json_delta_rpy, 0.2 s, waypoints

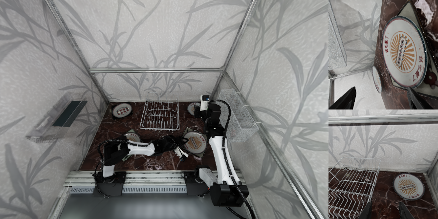R 360 -292 356, 95 13 -30, 12 -99 -5, 35. L 202 -214 129, 35 -84 -42, -18 38 -91, 70. Camera -127 -72 905, 64 1 -77, 0 -100 -1

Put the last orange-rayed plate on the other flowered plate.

{"right": {"rotation": {"roll": 0.0, "pitch": 0.1, "yaw": 0.0}, "grip": 0.38}, "left": {"position": {"x": -21.0, "y": 15.1, "z": 6.6}, "rotation": {"roll": 6.5, "pitch": 2.5, "yaw": 0.4}}}
